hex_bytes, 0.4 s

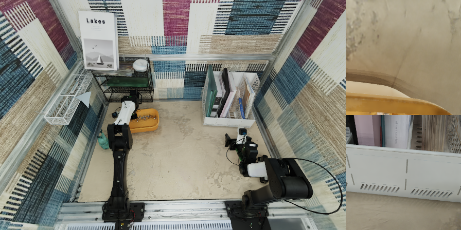R 371 806 479, 0 26 97, 100 -4 1, 89. L -308 848 655, -41 88 24, -32 -38 87, 22. Camera 904, 0 79 62, 100 0 0

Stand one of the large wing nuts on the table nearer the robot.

8008008008008008000007FF805805800800800C21
